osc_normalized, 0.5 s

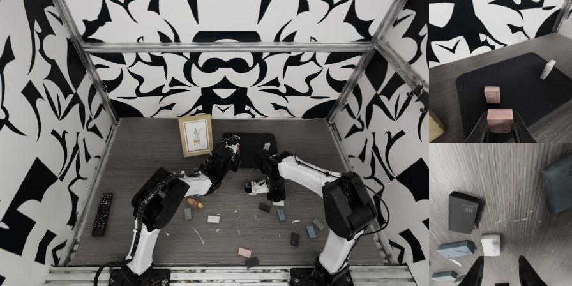R 290 -193 45, 3 -22 -97, 100 -7 4, 36. L 465 -35 108, 83 -44 -35, -47 -88 0, 24. Camera -112 65 900, 62 -1 -79, -1 -100 1

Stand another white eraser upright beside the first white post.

[-0.003, 0.002, -0.001, 0.000, -0.002, 0.006, 0.21, 0.043, 0.020, -0.091, 0.001, -0.009, -0.002, 0.72]
